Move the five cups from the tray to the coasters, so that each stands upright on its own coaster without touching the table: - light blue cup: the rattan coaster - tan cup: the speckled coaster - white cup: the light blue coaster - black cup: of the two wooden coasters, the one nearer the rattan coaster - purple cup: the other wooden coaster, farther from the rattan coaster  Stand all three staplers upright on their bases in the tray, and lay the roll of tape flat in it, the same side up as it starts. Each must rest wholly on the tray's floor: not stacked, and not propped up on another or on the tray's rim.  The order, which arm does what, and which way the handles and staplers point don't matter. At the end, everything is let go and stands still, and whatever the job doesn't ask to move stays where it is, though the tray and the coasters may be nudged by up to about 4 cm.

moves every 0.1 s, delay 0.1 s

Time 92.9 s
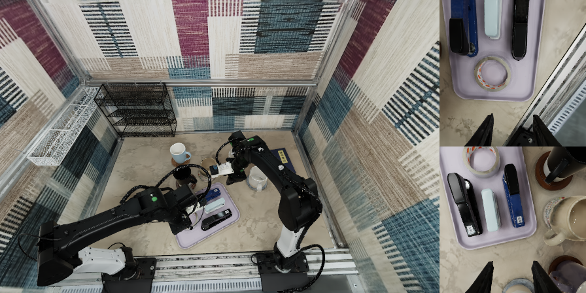C551 R504686351459591494474494596043 L464688308518598510550500414043

R501509496495500498500
R500508498496500499500
R499507499496500499500
R499507500497500499500
R498506500
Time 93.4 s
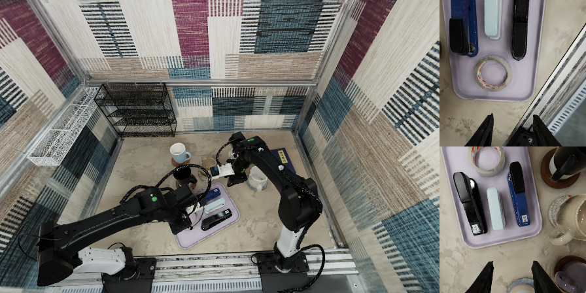C551 R505687350460591492474497596043 L464688308518598510550500414043

R498506501
R498503501
hold
hold
R499498501
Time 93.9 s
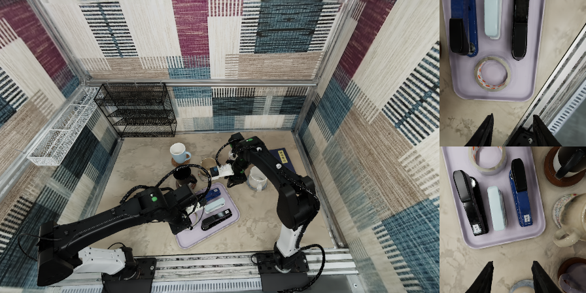C551 R505689350461592490474500597043 L464688308518598510550500414043

R499498501
R499498501
hold
hold
hold
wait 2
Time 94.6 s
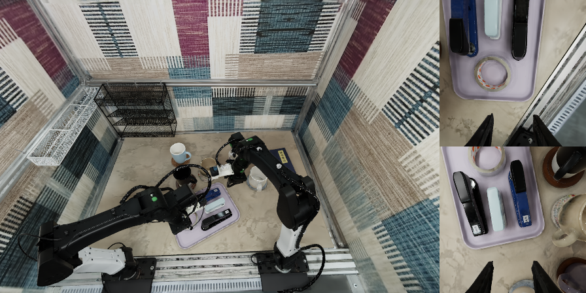C551 R505688350461591490474499597043 L464688308518598510550500414043

hold
hold
hold
hold
hold
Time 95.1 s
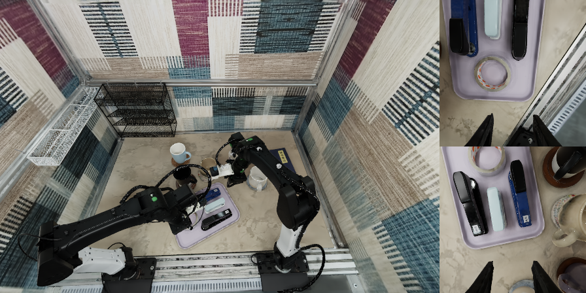C551 R505688350461591490474499597043 L464688308518598510550500414043

hold
hold
hold
hold
hold
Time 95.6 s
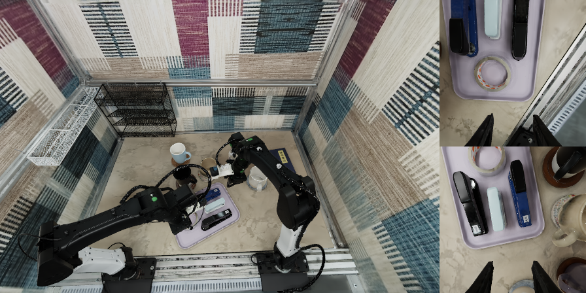C551 R505688350461591490474499597043 L464688308518598510550500414043

done
